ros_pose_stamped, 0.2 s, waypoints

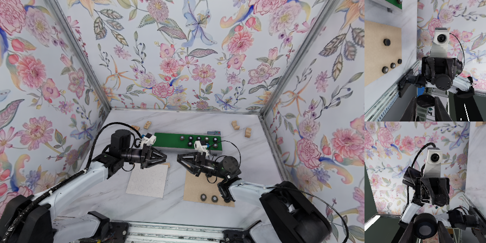R 243 -11 241, 18 97 14, -4 15 -99, 29. L 249 66 225, 7 -97 -23, 8 -23 97, 24. Camera -44 -36 809, 65 4 -76, 6 -100 -1
right_pose: {position: {x: 0.2428, y: -0.0110, z: 0.2414}, orientation: {x: -0.649, y: 0.082, z: -0.045, w: 0.755}}
right_gripper: {position: 0.0286}
left_pose: {position: {x: 0.2490, y: 0.0657, z: 0.2255}, orientation: {x: 0.783, y: 0.052, z: 0.004, w: 0.620}}
left_gripper: {position: 0.0235}

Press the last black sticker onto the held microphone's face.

right_pose: {position: {x: 0.2430, y: -0.0108, z: 0.2384}, orientation: {x: -0.653, y: 0.083, z: -0.041, w: 0.751}}
right_gripper: {position: 0.0216}
left_pose: {position: {x: 0.2436, y: 0.0589, z: 0.2508}, orientation: {x: 0.763, y: 0.012, z: 0.011, w: 0.646}}
left_gripper: {position: 0.0201}
